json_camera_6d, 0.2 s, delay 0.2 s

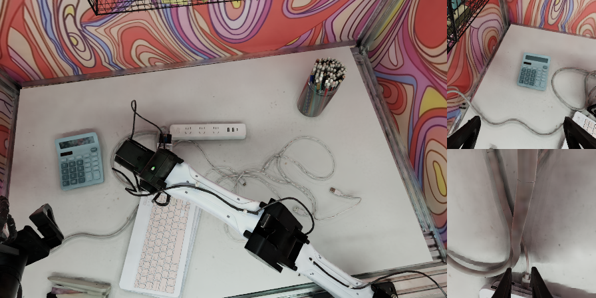R -168 90 784, -19 19 96, 98 9 17, 22. L -373 133 528, -34 -44 83, 91 -39 16, 91. Camera 792, 0 -35 -94
{"right": {"position": [-0.168, 0.090, 0.784], "rotation": [0.052, -0.977, 0.206, 0.981, 0.089, 0.174], "gripper": 0.022}, "left": {"position": [-0.373, 0.133, 0.528], "rotation": [-0.253, -0.810, -0.529, 0.907, -0.388, 0.161], "gripper": 0.091}}

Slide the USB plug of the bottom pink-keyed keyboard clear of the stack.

{"right": {"position": [-0.160, 0.100, 0.797], "rotation": [0.073, -0.975, 0.208, 0.986, 0.102, 0.131], "gripper": 0.022}, "left": {"position": [-0.373, 0.133, 0.528], "rotation": [-0.253, -0.811, -0.528, 0.908, -0.388, 0.159], "gripper": 0.092}}
